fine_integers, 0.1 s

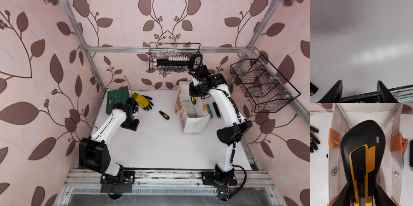R 437 -166 281, 47 8 -88, 8 -100 -5, 33. L 263 232 140, 8 -3 -100, -28 -96 0, 53. Camera -127 76 891, 62 1 -78, 1 -100 -1
43684,-16583,28074,-29815,-1002,-7548,3280,26302,23229,13970,30943,-4347,1265,5347

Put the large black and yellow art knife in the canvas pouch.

44395,-16560,24824,-30324,-579,-6887,0,26274,23231,13971,30944,-4350,1261,5362
